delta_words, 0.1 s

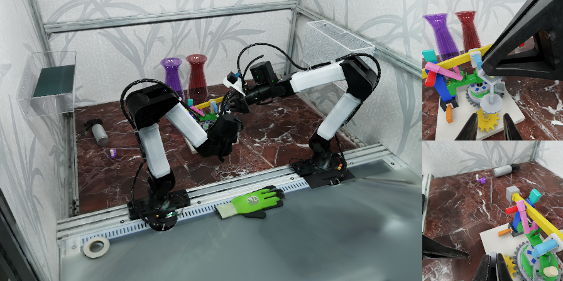R 47 670 1109, -91 42 1, 1 0 100, 8. L 39 713 1060, 0 18 98, 100 6 -1, 28. Camera 861, 0 60 80, 100 0 0

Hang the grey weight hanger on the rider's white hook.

R close 8 L down 1 away 6 tipaway 0 open 1
